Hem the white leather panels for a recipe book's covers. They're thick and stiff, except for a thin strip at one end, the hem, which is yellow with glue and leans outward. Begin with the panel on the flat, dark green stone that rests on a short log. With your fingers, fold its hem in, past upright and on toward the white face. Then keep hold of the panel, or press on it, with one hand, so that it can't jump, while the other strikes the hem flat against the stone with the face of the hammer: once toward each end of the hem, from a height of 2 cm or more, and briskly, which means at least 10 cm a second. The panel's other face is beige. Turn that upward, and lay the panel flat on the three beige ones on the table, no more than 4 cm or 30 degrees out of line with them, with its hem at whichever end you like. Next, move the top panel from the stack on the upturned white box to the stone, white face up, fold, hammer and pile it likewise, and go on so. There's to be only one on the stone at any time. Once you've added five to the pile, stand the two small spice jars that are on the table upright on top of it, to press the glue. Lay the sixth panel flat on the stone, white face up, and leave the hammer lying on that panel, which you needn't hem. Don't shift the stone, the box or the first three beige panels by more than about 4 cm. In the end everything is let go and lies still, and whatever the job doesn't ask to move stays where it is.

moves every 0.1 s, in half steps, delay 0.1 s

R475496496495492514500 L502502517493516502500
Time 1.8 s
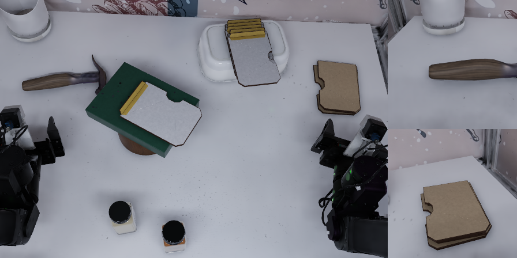C563 R593681344529520594595506470087 L417685348480527594598505519087

R451492495489484527500 L503504532488530506500
R428484492487478540492 L503504548484544508500
R418484495485474546492 L514502557483554509500
R416500491478474548491 L524512554477560510494
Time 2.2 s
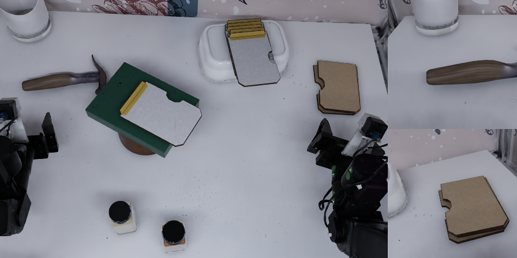C563 R586677343520524595596516476082 L415684353489530595599508509087

R416512488472472549495 L529520548474564510494
R414510487471472551494 L530524543473564509494
R414502487474472550500 L528526539473564509500
R413496486475472552493 L529526538471564508500
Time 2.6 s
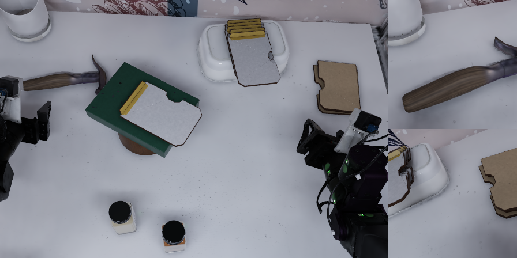C563 R574676342500536593593535486073 L416685363512539591598512482080

R411490484478472551495 L526526535471562508500
R410486486478472551493 L524526531471562508494
R408478485480472553500 L522528527472562506494
R409474487482472552494 L521528522471562505495
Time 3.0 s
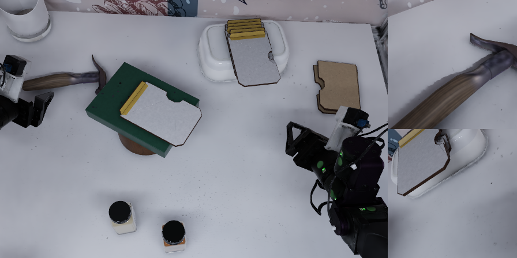C563 R564677340482544588585553491065 L417685371530548582590514458077

R410472486482472552500 L521528519471560505500
R409470487482472552493 L521526516471560505500
R409470487481472551495 L521526512469560504500
R409470487481470551494 L519526507468560503495
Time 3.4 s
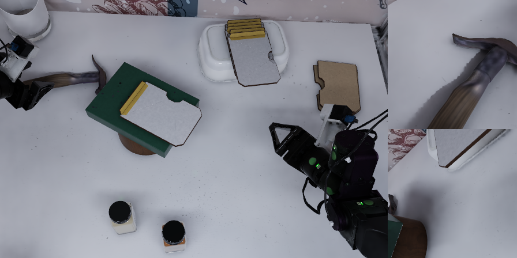C563 R552674338460545580570571495057 L418687381547559566574514434072

R410468489482472552500 L519526502466558502495
R410464489485472552493 L520524497464558500495
R409456490488472551495 L523524493463558499500
R415448495492474549493 L526520472465544496500
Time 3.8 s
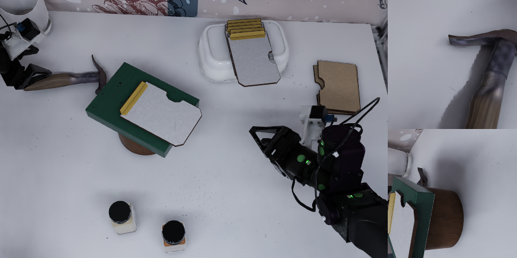C563 R539674335441543568552585492049 L417689391557568546553512416067

R426446498495476546500 L529518446469528491500
R436446501498480542500 L532514429469516488500
R453450502502484530500 L525506451479510488500
R460452502505486526500 L520502467487506490500
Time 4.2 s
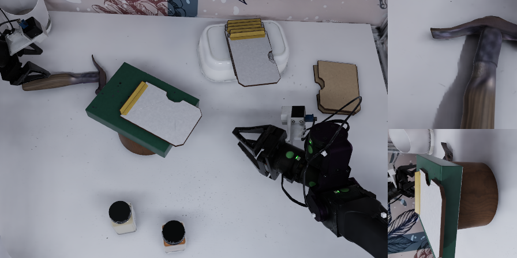C563 R529673334426535558535593489043 L417691392562572531539506408066

R465456503506488522500 L517500478489504491500
R465460503504488521500 L515498484493504492500
R466464502504490518500 L513496490495502494500
R469464501507490518500 L508498496
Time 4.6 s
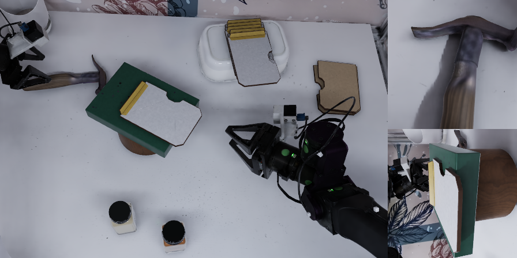C563 R524671333420528553525596487043 L419692388564572525537500407066

R469464501507490518500 L504498501
R470466502505490516500
R476468502505492514500
R483470502507494511500
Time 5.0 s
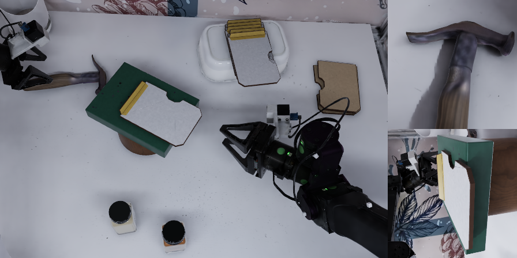C563 R521669333417524551520597486043 L420691388566571525536499407066

R488470503509494507500
R489474504509496505500
R490478503508496503500
R490480503508496503500
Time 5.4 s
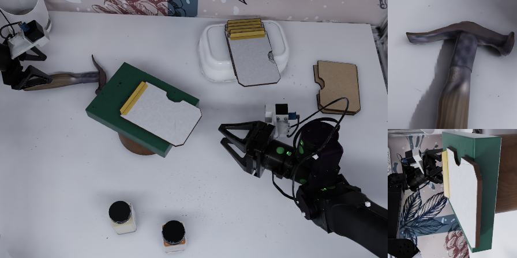C563 R520668333416522550517598487043 L420691388566571525536499407066

R490482503508496503500
R493488502
R497494500
hold
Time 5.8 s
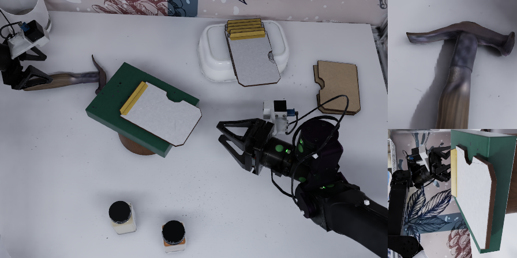C563 R519666333415519549516598490043 L420691388566571525536499407066

hold
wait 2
R487522507502500504500 L512524504500504500500
R473544515504500508500 L525546507500508500500
R461562521506500512500 L534568508500512500500
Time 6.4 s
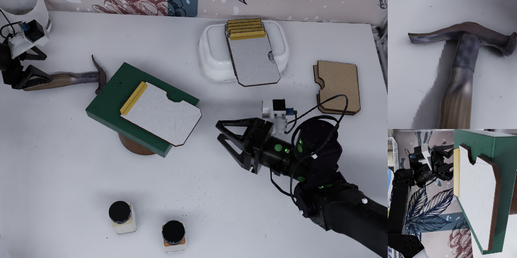C563 R517667334414517548515598491043 L420692388565571525536500407066

R463564522509504515500 L536584505497514500500
R465536526513506515500 L523586500497514500500
R465512529517508518500 L508580499500512500500
R470488530518508516500 L498552499502508501500
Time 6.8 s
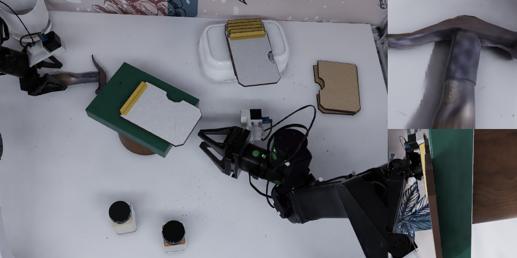C563 R510681336412515545511599489043 L426703389567571520530497405066

R476476532517510513500 L496528499504506501500
R481478528513510510500 L496512499504504501460
R483488525508508509500 L494510498503502500460
R490500520504508505486 L495510496502502501460
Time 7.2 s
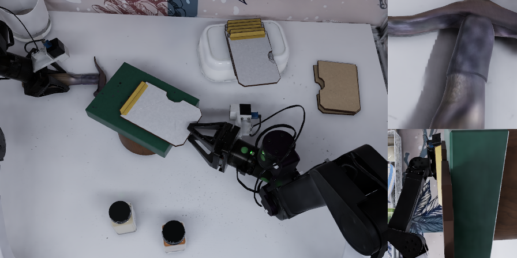C563 R504679339411505546504600497043 L426707390568571519528498404039

R497508513499508502486 L496510495500502500470
R503506510499508502464 L496510495500502500471
R504504508500508500471 L495510494500502500471
R505506509498506499490 L496510495
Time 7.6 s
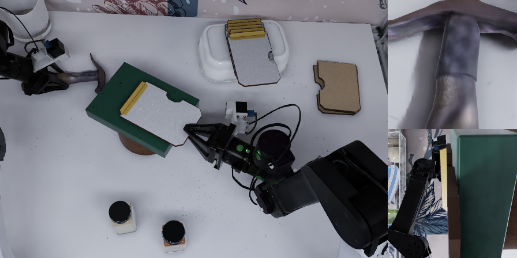C563 R502678341412502547502600499008 L426707390568571519528499404031

R507516508494506498500 L499510494
R505512506497506498500 L499480494498500503490
R505512506497506498500 L496450495498498503490
R505512506497506498496 L499422494499490504490
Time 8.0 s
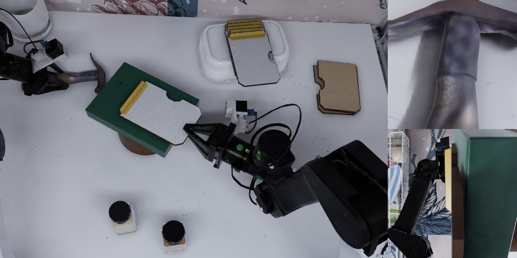C563 R502678341412502547502600499005 L426707390569570519527500404031

R506512505497506498496 L503394492501484506490
R506512505497504498496 L509364495505478504490
R506512505497504498496 L510364510513482503490
R506512505497504498496 L514350521520482500490
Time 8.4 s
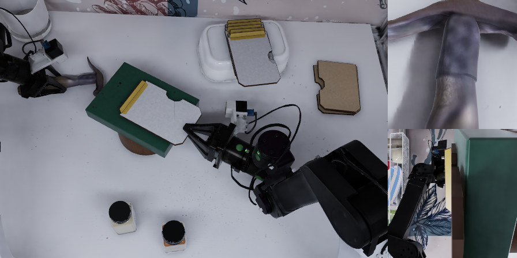C563 R502678341412502547502600500005 L426703386565574518533494406031

R505510504497504498496 L517352518520480500490
R505510504497504498496 L517352508516478499490
R505510504497504498496 L515368509516482499490
R505510504 L516360512517482501490
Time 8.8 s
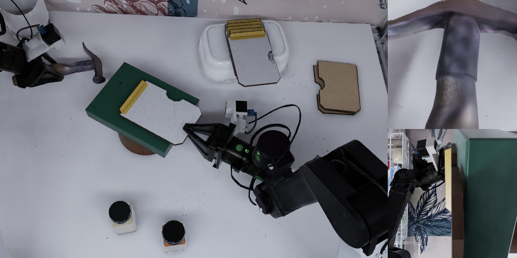C563 R502678341412502548502600500005 L427691386561575525541497409031

R503510502 L515358509517480501490
R502510501 L516348505517478501490
R502510501 L514364505518482499490
R503508500 L521360499518480499490
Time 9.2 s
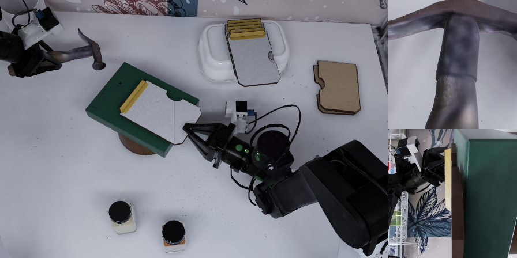C563 R502678341412502548502600500005 L428680387557576531548500412031

R503508500 L528360494517478501490
R503508500 L535352491519476502490
R503508500 L552358485523474503490
R503508500 L566370477526470502490
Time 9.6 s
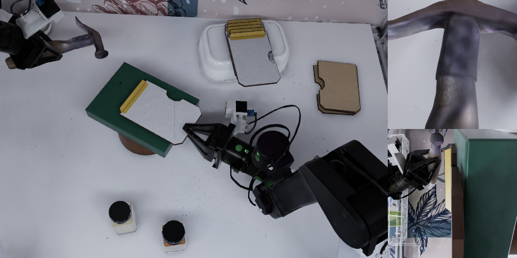C563 R502678341412502548502600500005 L432669384552577536555502417031

R503508500 L549396485524474501490
R503508500 L550410494527470501490
R503508500 L548422500532466502490
R503508500 L554434489532460504490
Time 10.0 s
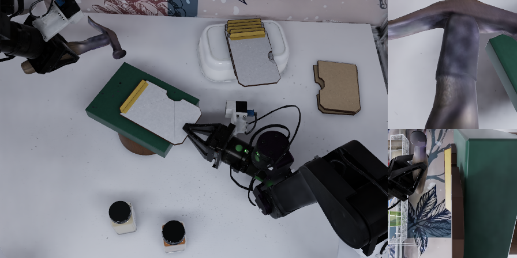C563 R502678341412502548502600500005 L443664377546579541563504422031

R503508500 L563424493538460504490
R503508500 L545408514540468501490
R503506500 L534404524542468497490
R500506500 L528406526541466496490
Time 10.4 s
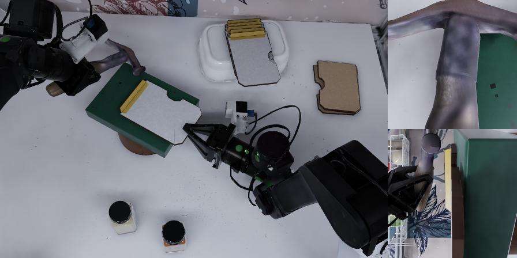C563 R502678341413502549502600500005 L453668369536582545570508429031

R500504500 L527414518537466498490
R500504500 L525412520536474495490
R500504500 L523406523538478494490
R500504500 L516406525538478494490
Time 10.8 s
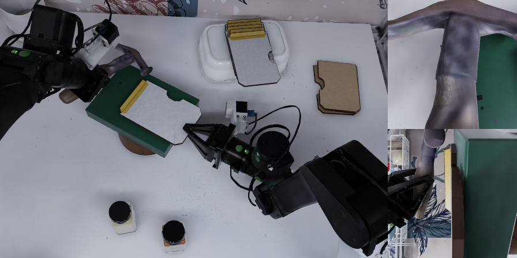C563 R502678341413502549502600500005 L458669367528581551576514437031

R500504500 L514406524536478493490
R500504500 L514406524536480493490
R500504500 L517406523535482491490
R500504500 L517406523535484491490
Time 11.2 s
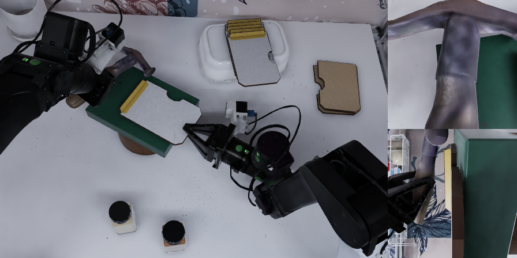C563 R502678341413502549502600500005 L460669366523581554579516442031

R500504500 L516406525536484490490
R500504500 L514406524536484490490
R500504500 L510404526536486490490
R500504500 L507402531536488490490
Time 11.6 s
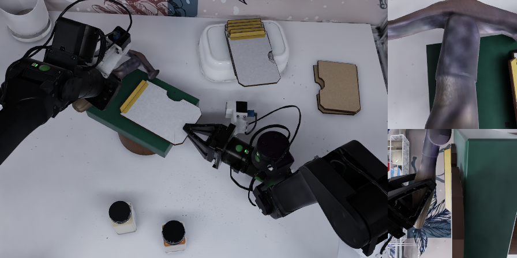C563 R502678341413502549502600500005 L463670364520581555581518444031

L503402532534488488490
L503402532534490488490
R500504500 L504402531534490488490
L504402531533492487490
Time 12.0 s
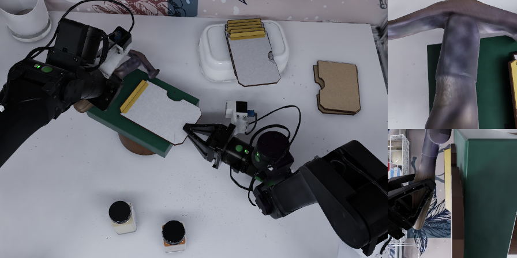C563 R502678341413502549502600500005 L462669365518581556582519446031

L505410529531494489490
L508428526526496490490
L507452523518498493490
L505476516510498497490
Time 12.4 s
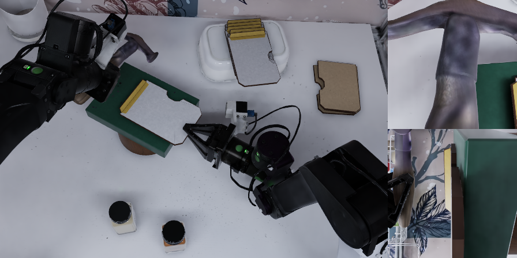C563 R502678341413502549502600500005 L462661366519574565584522450031

L504492508
hold
L500506500
L500508500
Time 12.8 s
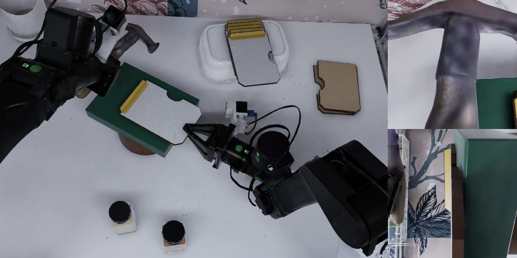C563 R502678341413502549502600500005 L463657369520570569585523452031

L500508500
L500508500
L500506500
L500508500
L500506500
L500506500
L500506500
L504530498
L508554499
L512570497
L514580495
L510570497
L504544501
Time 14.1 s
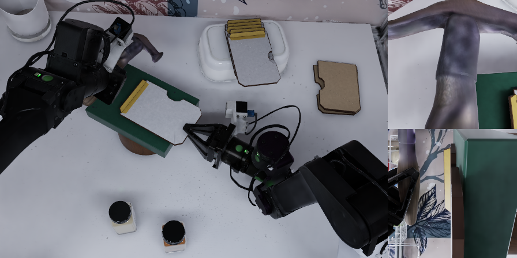C563 R502678341413502549502600500005 L465663368520571568584523451031

L503532502
L503530500
L504538498
L502544494
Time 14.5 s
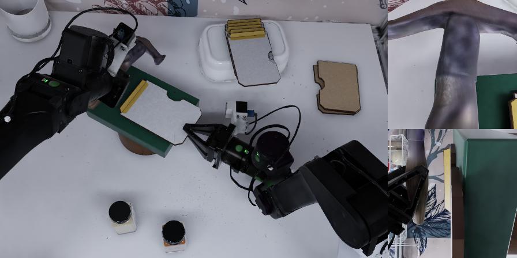C563 R502678341413502549502600500005 L466667369520570569584523452031

L502544494
L502540494
L502540494
L499534494
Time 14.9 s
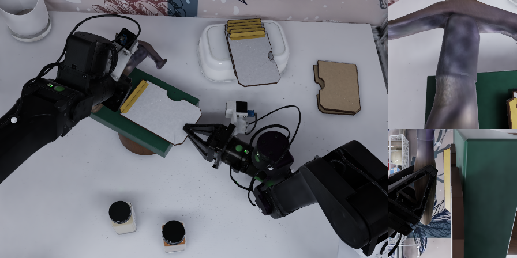C563 R502678341413502549502600500005 L467671369520570569584523452031

L498530493
L496524495
L496524495
L496524492
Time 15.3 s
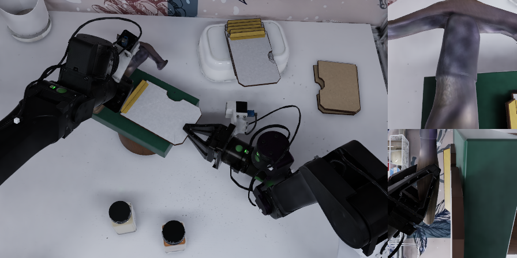C563 R502678341413502549502600500005 L467671369520569569584523452031

L496524492
L496522492
L498514496
L498506499
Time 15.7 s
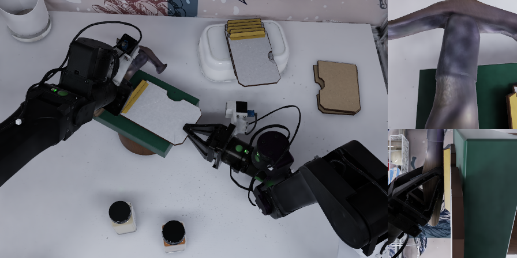C563 R502678341413502549502600500005 L467674368520571568585523452031

hold
hold
hold
hold
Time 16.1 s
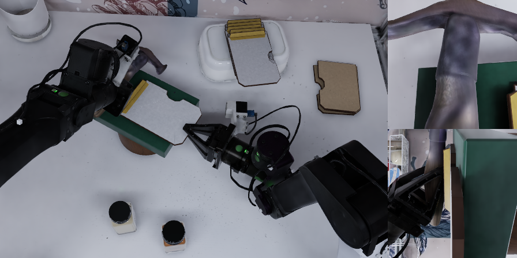C563 R502678341413502549502600500005 L467675368520571568585523452031

L513500493500504500490
L527500488500508500490
L538498484500510500490
L542498482500512500490
L540498481498512499490
L550500475497516498490
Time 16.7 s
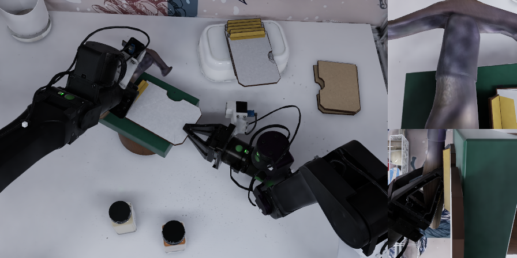C563 R502678341413502549502600500005 L470674367520570569584525451031

L557502468495518496490
L561506464492520497490
L542488472492516497490
L519468482494510498490
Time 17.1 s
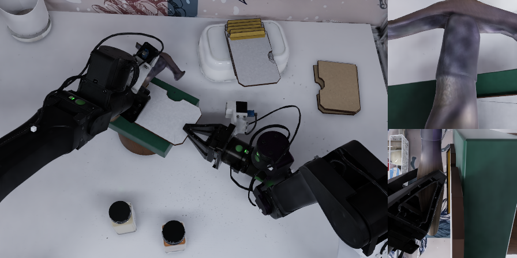C563 R502678341413502549502600500005 L476674365524569569581525447031

L503442492496504499490
L504412498
L493416502516508502490
L477438500529512508490
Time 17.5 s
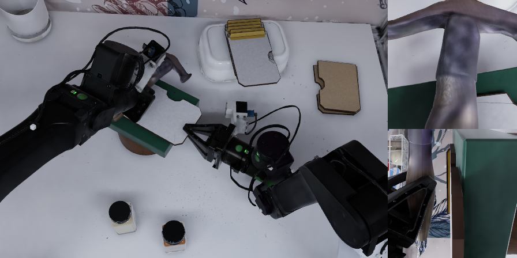C563 R502678341413502549502600500005 L480671363526571565579523443031

L465460496540518513490
L462466501549520518490
L463456515558520517490
L467440523563522516490
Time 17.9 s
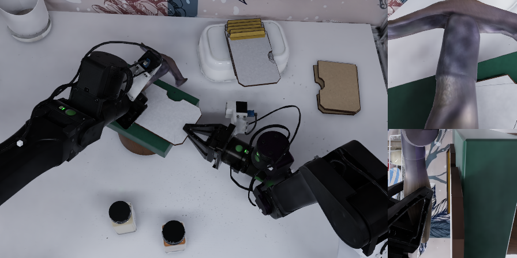C563 R502678341413502549502600500005 L476670360528564571572535440031

L470426525567522514490
L473420525569524513490
L474418523570524511490
L480420520569526513490
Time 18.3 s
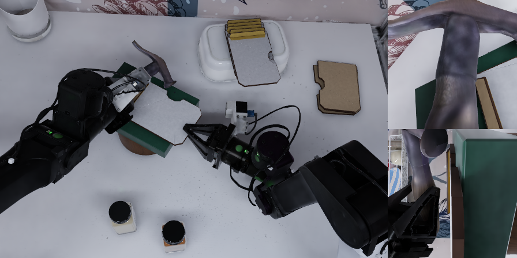C563 R502678341413502549502600500005 L470670362530549582562555445031

L482420514570528514490
L484416511570530514490
L485416509573530513490
L487416507573530513490
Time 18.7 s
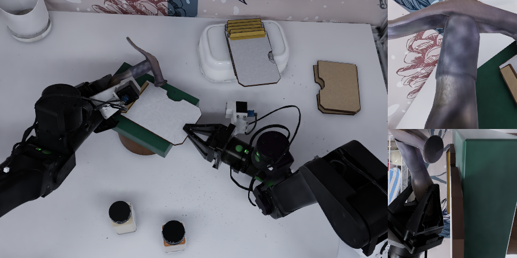C563 R502678341413502549502600500005 L464667363535531588552572454031

L489424504570530514490
L489436501568530517490
L495446496551524512490
L498448493549522512490
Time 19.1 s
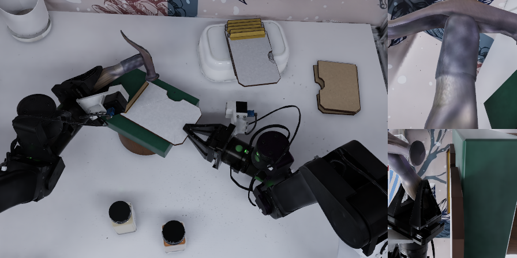C563 R502678341413502549502600500005 L461662365544510589543585470031

L497450490546522513490
L493458492544520511490
L489468491541518512490
L490470490540518513490
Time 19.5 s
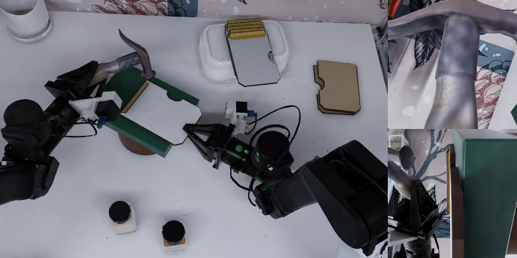C563 R502678341413502549502600500005 L459658365551495586537592483031

L490468487542518515490
L494472488534514511490
L499476489524510508490
L502480491515506504490
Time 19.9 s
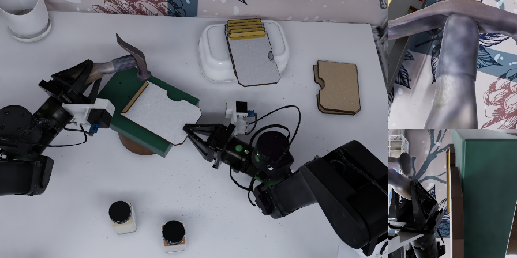C563 R502678341413502549502600499005 L458656364557485581531595495031

L499486494509504502490
L496492499
L494498501
L495500504
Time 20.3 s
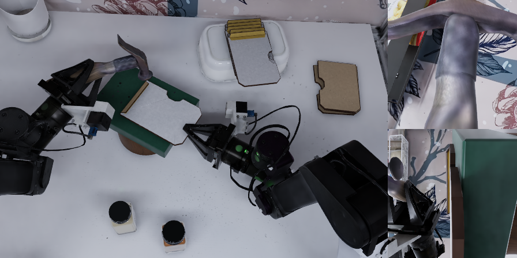C563 R502678341413502549502600499005 L458653363559482578530595499031

L495502504
L498502503
hold
hold
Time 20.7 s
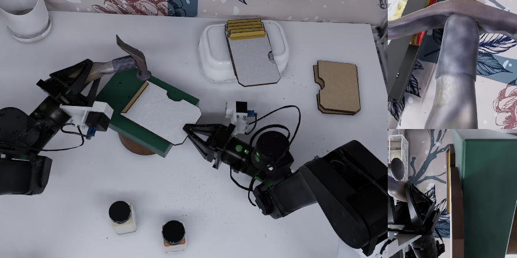C563 R502678341413502549502600499005 L458654363559482578530595499031

hold
L498512506501500506490
L497524510500500510490
L501550511498500522490
L508564509498500529490
L516578505499500534490
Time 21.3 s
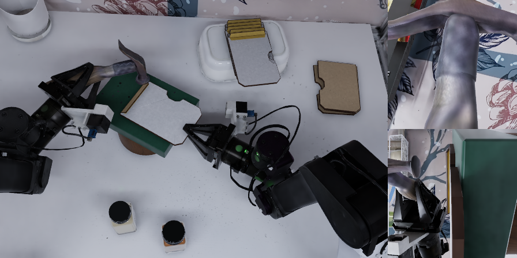C563 R502678341413502549502600499005 L457659364560486579524597499031

L519590502498502539490
L511538499499502517490
L500492497497502498490
L495478496491500485490
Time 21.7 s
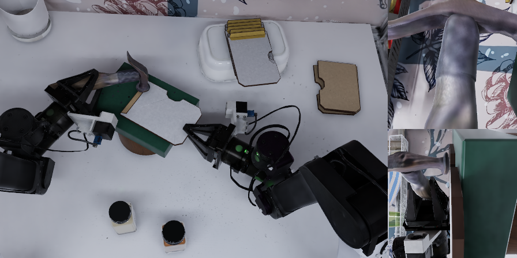C563 R502678341413502549502600499005 L458664364561490579513599503031

L486460476492502478490
L475440458495502474490
L464430445499502472490
L464454432499502482490
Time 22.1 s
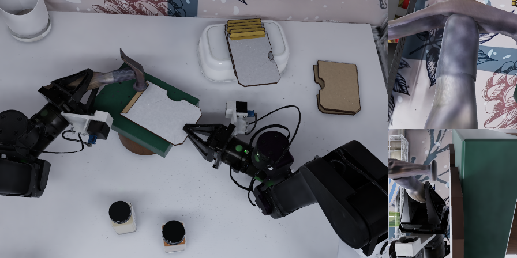C563 R502678341413502549502600499005 L455660362560488579521598500031

L466482423499504492490
L479498436497506498490
L498526460498506509490
L515548481498506519490
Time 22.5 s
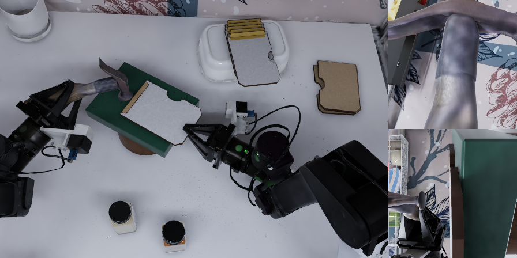C563 R502678341413502549502600499005 L449658353558486580524597499031

L520574487498504529490
L522598492493502535490
L512542491496502515490
L506490489496502495490
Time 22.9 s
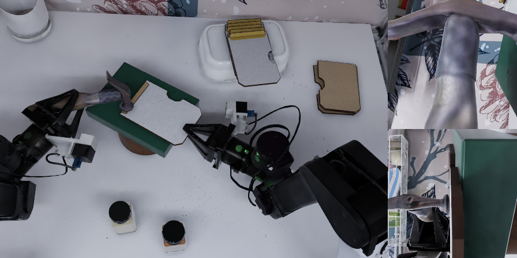C563 R502678341413502549502600499005 L450664352560490579514599502031

L497474490491502483490
R500486500 L485448496491504473490
R500474500 L476426502496504466490
R500468500 L472430506496502466490
